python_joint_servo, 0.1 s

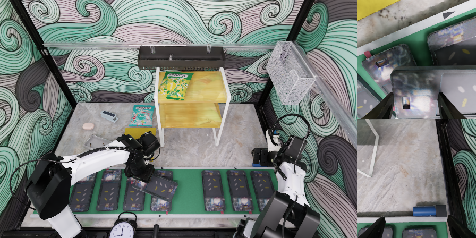R joints -32 75 46 -24 -22 -25, 314 -432 142, 69 1 -72, 0 -100 -1, 89. L joints -42 99 71 -61 2 -22, 225 86 88, 0 -3 -100, -36 -93 3, 58. Camera -130 -60 887, 65 -1 -76, 0 -100 1
right.servo_j([-0.566, 1.303, 0.804, -0.417, -0.383, -0.435])
right.gripper.move(0.089)
left.servo_j([-0.737, 1.736, 1.247, -1.059, 0.029, -0.391])
left.gripper.move(0.058)

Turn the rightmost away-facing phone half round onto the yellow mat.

left.servo_j([-0.551, 1.530, 1.072, -1.048, -0.001, -0.839])
left.gripper.move(0.018)
